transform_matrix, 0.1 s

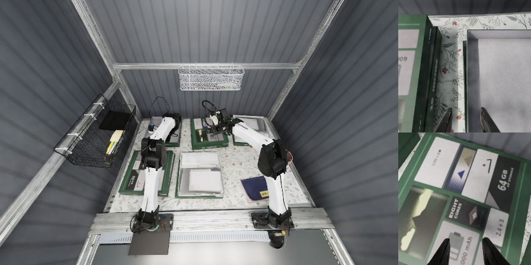R 521 -45 132, 55 25 -80, 42 -91 1, 37. L 464 333 98, 2 64 -77, 100 -4 0, 29. Camera -46 68 798, 63 0 -78, -1 -100 -1
right matrix: 0.719 0.424 0.551 0.521 0.343 -0.905 0.249 -0.045 0.604 0.010 -0.797 0.132; gripper: 0.037
left matrix: 0.028 0.999 0.022 0.464 0.766 -0.036 0.641 0.333 0.642 -0.001 -0.767 0.098; gripper: 0.029

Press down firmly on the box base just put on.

right matrix: 0.730 0.458 0.508 0.514 0.377 -0.889 0.261 -0.042 0.571 0.001 -0.821 0.118
left matrix: 0.028 0.999 0.022 0.464 0.767 -0.036 0.641 0.333 0.641 -0.001 -0.767 0.098; gripper: 0.030
